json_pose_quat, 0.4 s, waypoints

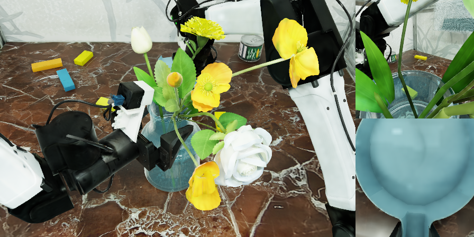R 502 -74 31, 40 9 -91, 21 -98 0, 31. L 209 -9 171, 64 -77 1, -77 -64 -2, 91. Camera -187 -5 562, 71 -4 -71, -5 -100 0
{"right": {"position": [0.502, -0.074, 0.031], "rotation": [0.022, -0.972, -0.104, -0.208], "gripper": 0.031}, "left": {"position": [0.209, -0.009, 0.171], "rotation": [0.295, 0.635, -0.302, 0.647], "gripper": 0.091}}

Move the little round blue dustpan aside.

{"right": {"position": [0.501, -0.074, 0.048], "rotation": [0.026, -0.971, -0.108, -0.214], "gripper": 0.010}, "left": {"position": [0.209, -0.010, 0.161], "rotation": [0.298, 0.646, -0.300, 0.636]}}
